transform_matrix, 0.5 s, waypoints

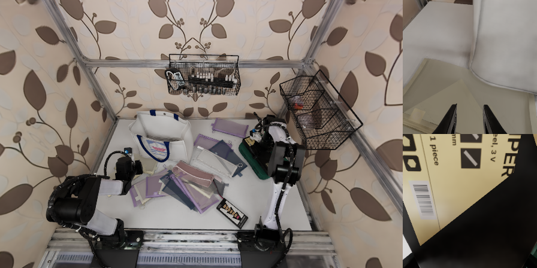R 412 -376 69, -1 0 -100, 43 -90 0, 92. L 362 313 56, 82 11 -57, 15 -99 1, 30. Camera -122 -57 896, 63 1 -78, 1 -100 -1
right matrix: 0.904 0.428 -0.013 0.412 0.428 -0.904 -0.004 -0.376 -0.013 -0.002 -1.000 0.069; gripper: 0.092
left matrix: 0.559 0.148 0.816 0.362 0.096 -0.989 0.114 0.313 0.824 0.014 -0.567 0.056; gripper: 0.030

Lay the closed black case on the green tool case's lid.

right matrix: 0.902 0.433 -0.014 0.405 0.433 -0.902 0.002 -0.372 -0.012 -0.008 -1.000 0.103; gripper: 0.094
left matrix: 0.559 0.149 0.816 0.362 0.096 -0.989 0.115 0.314 0.824 0.014 -0.567 0.056; gripper: 0.024
